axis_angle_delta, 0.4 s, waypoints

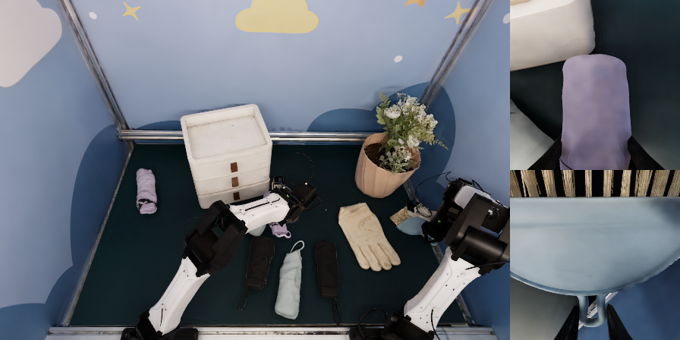R 310 -551 14, -7 -10 -99, 51 -86 5, 27. L 397 -23 39, 53 13 -84, 13 -99 -7, 50. Camera -116 64 885, 64 -1 -77, 0 -100 1

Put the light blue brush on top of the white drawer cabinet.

right position: -0.3 1.6 2.2; rotation: -0.53 0.33 -0.78 0.6; gripper: 0.0
left position: -0.2 -0.5 7.3; rotation: -0.68 -0.72 0.14 4.1; gripper: 0.8
